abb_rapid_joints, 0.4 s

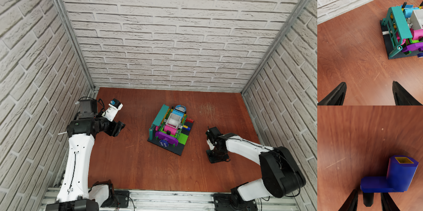R joints 21 87 41 -45 6 10, 205 -247 15, 0 -11 -99, 19 -97 11, 36. L joints 10 64 66 -57 27 33, 286 274 252, 58 -36 -73, -53 -85 0, 70. Camera -111 93 905, 61 -2 -79, 2 -100 4
T_ROB_R: MoveAbsJ [20.9,86.9,40.6,-44.8,6.4,9.5], vmax, fine, tool0;
T_ROB_R: g_MoveTo 36.3;
T_ROB_L: MoveAbsJ [9.6,64.0,65.8,-56.6,26.7,32.8], vmax, fine, tool0;
T_ROB_L: g_MoveTo 70.2;

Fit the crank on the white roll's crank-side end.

T_ROB_R: MoveAbsJ [20.9,87.1,40.8,-44.7,5.9,9.7], vmax, fine, tool0;
T_ROB_R: g_MoveTo 2.2;
T_ROB_L: g_MoveTo 71.0;
